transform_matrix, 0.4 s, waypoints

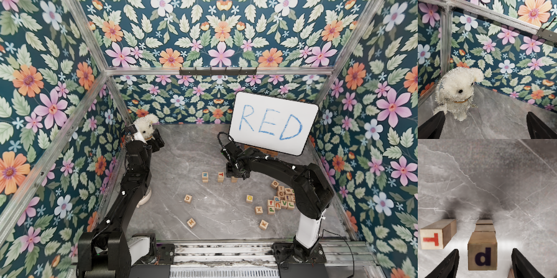R 332 -73 93, 31 -1 -95, -1 -100 0, 58. L 406 330 300, 98 14 -13, 17 -94 28, 93. Camera -122 63 907, 64 0 -77, -1 -100 0
right matrix: 0.951 -0.008 0.309 0.332 -0.006 -1.000 -0.006 -0.073 0.309 0.004 -0.951 0.093; gripper: 0.058
left matrix: 0.085 0.173 0.981 0.406 0.299 -0.944 0.140 0.330 0.950 0.281 -0.132 0.300; gripper: 0.093

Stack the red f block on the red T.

right matrix: 0.948 -0.042 0.315 0.318 -0.040 -0.999 -0.013 -0.087 0.315 0.000 -0.949 0.145
left matrix: 0.084 0.173 0.981 0.406 0.299 -0.944 0.141 0.331 0.951 0.282 -0.131 0.301
